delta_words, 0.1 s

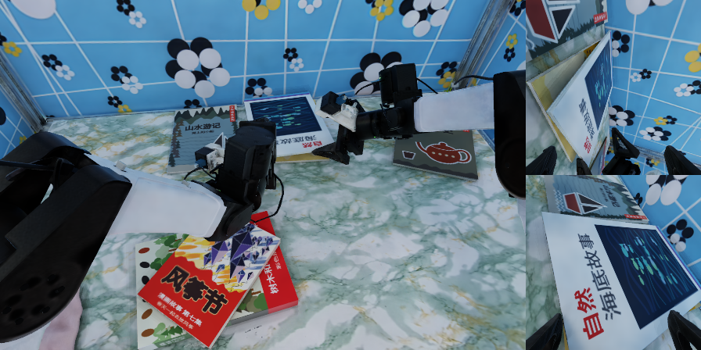R 118 487 543, -78 50 39, 22 -35 91, 93. L -12 445 468, 16 30 94, 0 -95 30, 93. Camera 542, -2 76 65, 100 3 0

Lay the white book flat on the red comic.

R right 11 up 38 away 19 tipaway 7 cw 3 tipright 1 L right 0 tipaway 0
